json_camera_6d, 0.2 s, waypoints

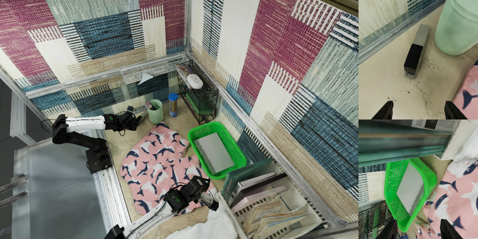R 128 324 930, 60 1 80, -42 86 30, 52. L -308 22 1269, 19 -10 98, 96 20 -17, 61. Camera 1152, 0 -60 -80
{"right": {"position": [0.128, 0.324, 0.930], "rotation": [0.686, 0.512, -0.517, -0.418, 0.859, 0.296], "gripper": 0.052}, "left": {"position": [-0.308, 0.022, 1.269], "rotation": [0.182, -0.974, -0.132, 0.965, 0.203, -0.168], "gripper": 0.061}}

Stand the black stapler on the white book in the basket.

{"right": {"position": [0.125, 0.317, 0.913], "rotation": [0.697, 0.483, -0.530, -0.351, 0.874, 0.336], "gripper": 0.053}, "left": {"position": [-0.318, 0.015, 1.269], "rotation": [0.160, -0.978, -0.133, 0.977, 0.176, -0.121], "gripper": 0.060}}
